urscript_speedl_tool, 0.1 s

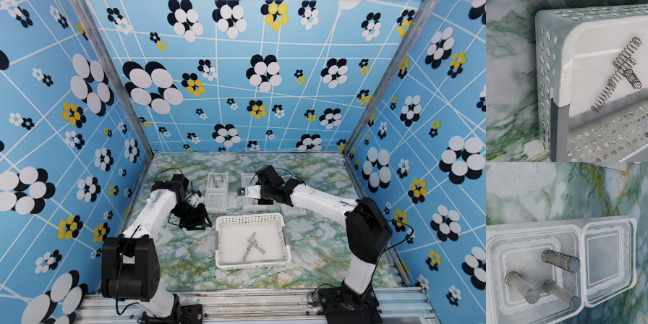R 71 750 488, -32 79 52, 0 -55 84, 15. L -132 738 326, 53 84 -8, 85 -52 12, 30. Camera 878, 1 75 66, 100 -1 0

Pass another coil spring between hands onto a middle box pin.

speedl(in_tool([0.002, 0.008, 0.028, 0.00, 0.00, 0.00]), a=5) # right
rq_move(255) # right
speedl(in_tool([0.000, 0.000, 0.000, 0.00, 0.00, 0.00]), a=5) # left
rq_move(174) # left
